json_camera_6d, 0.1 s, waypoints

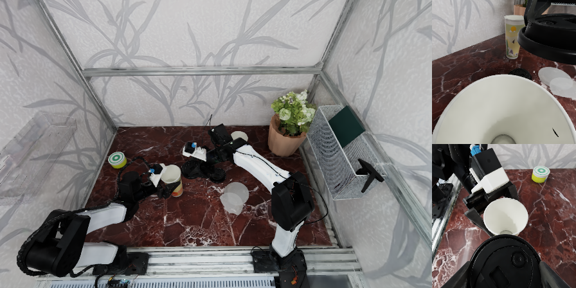R -96 93 795, -81 40 44, -2 -76 65, 74. L -192 147 858, 73 -31 60, 65 58 -49, 79. Camera 894, -1 -63 -77
{"right": {"position": [-0.096, 0.093, 0.795], "rotation": [-0.590, -0.514, -0.623, -0.022, -0.761, 0.648], "gripper": 0.074}, "left": {"position": [-0.192, 0.147, 0.858], "rotation": [0.195, -0.755, -0.626, 0.651, 0.577, -0.493], "gripper": 0.079}}

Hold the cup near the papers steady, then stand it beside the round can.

{"right": {"position": [-0.140, 0.095, 0.797], "rotation": [-0.591, -0.509, -0.626, -0.005, -0.774, 0.634], "gripper": 0.072}, "left": {"position": [-0.192, 0.147, 0.858], "rotation": [0.190, -0.754, -0.629, 0.653, 0.576, -0.493], "gripper": 0.078}}
